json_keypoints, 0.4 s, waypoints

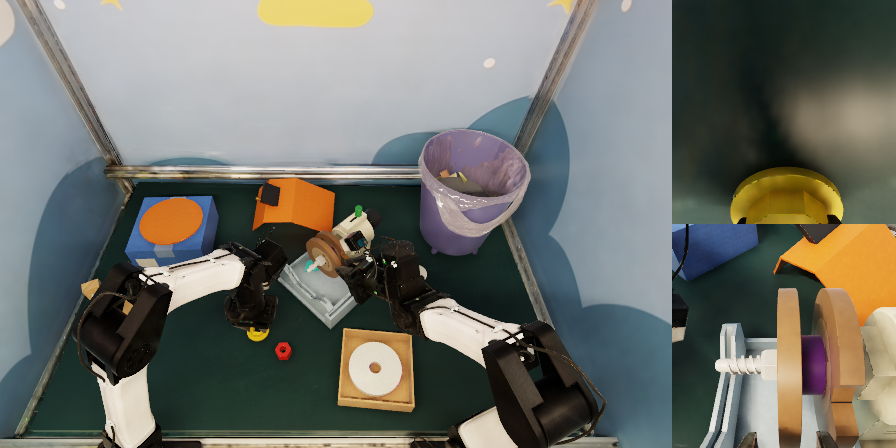R 359 -79 145, 63 64 -44, 71 -70 0, 26. L 272 126 23, -7 0 -100, -9 -100 0, 33. Camera -133 -43 882, 64 -2 -76, 0 -100 2
{"right": {"points": [283.6, -155.4, 197.6, 342.8, -62.6, 144.7, 375.4, -94.6, 144.6]}, "left": {"points": [280.2, 125.8, 142.5, 269.8, 99.6, 22.9, 274.6, 152.3, 22.7]}}

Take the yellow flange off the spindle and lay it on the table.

{"right": {"points": [305.8, -135.4, 181.8, 365.1, -42.8, 128.8, 397.2, -74.5, 128.5]}, "left": {"points": [280.6, 127.5, 150.6, 270.8, 87.1, 31.5, 277.7, 164.8, 30.1]}}
